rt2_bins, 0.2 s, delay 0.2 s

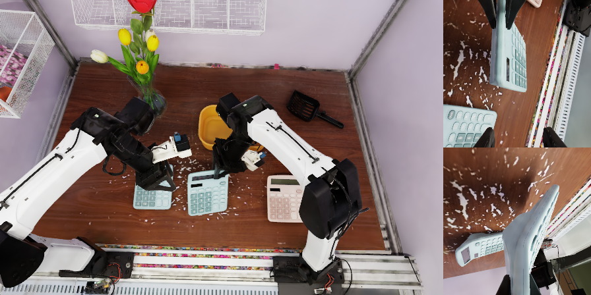R 237 -30 144, -35 42 -83, -93 -29 25, 14. L 196 90 193, -21 -53 -82, -88 -27 40, 45. Camera -19 -35 840, 44 -1 -90, 2 -100 2

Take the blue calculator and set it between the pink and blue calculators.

0 128 128 128 127 128 129 255 127 128 128 128 128 128 128
